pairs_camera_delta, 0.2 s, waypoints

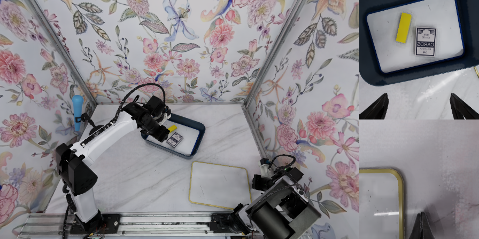R 385 317 753, -9 25 96, 97 23 3, 0. L -101 71 735, 20 39 90, 81 45 -38, 82. Camera 794, 0 -64 -77

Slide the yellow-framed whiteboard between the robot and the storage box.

R: position x=-6 y=-1 z=+2 rotation rx=+0.4 ry=-1.7 rz=+1.0 | L: position x=+0 y=+0 z=+0 rotation rx=+0.0 ry=+0.0 rz=+0.1 grip=+1
